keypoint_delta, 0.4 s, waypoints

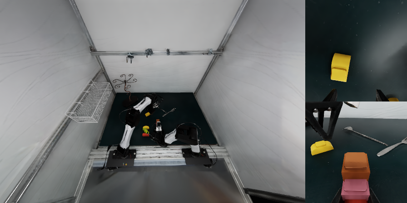R 59 841 384, -2 26 97, 100 0 2, 31. L -24 811 518, -1 100 0, 66 1 -75, 54. Camera 886, 0 77 64, 100 0 0

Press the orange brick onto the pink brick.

R500500500531500500469500499 L492508518496501492508501513
